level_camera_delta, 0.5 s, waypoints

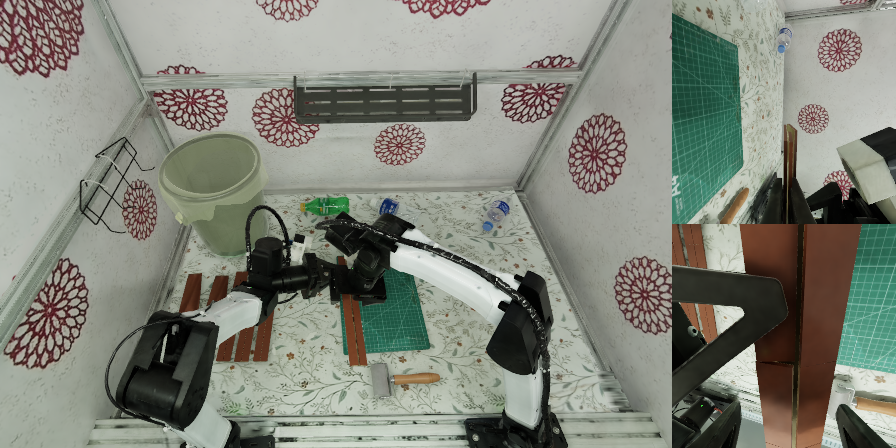R 17 705 367, -26 97 -2, 96 26 7, 70. L -6 702 441, 91 26 32, 26 -96 2, 4. Camera 878, -1 77 64, 100 2 0

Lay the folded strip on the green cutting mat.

R503496498500500500497 L500500500500500500496
